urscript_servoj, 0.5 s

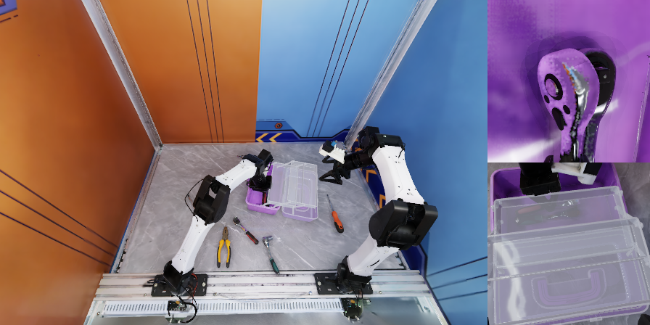R joints -10 99 102 -83 -42 -75, 350 -257 253, 25 63 -74, 93 -38 0, 93. L joints -37 139 120 -58 14 -25, 396 -40 34, 4 -31 -95, -23 -93 30, 16. Camera -142 63 873, 65 0 -76, -1 -100 -1
servoj([-0.1824, 1.7280, 1.7757, -1.4528, -0.7261, -1.3014]) # right
rq_move(0) # right
servoj([-0.6465, 2.4192, 2.0931, -1.0090, 0.2415, -0.4444]) # left
rq_move(212) # left

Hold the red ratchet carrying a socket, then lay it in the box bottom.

rq_move(1) # right
servoj([-0.6525, 2.4022, 2.1573, -1.1163, 0.1724, -0.4510]) # left
rq_move(194) # left
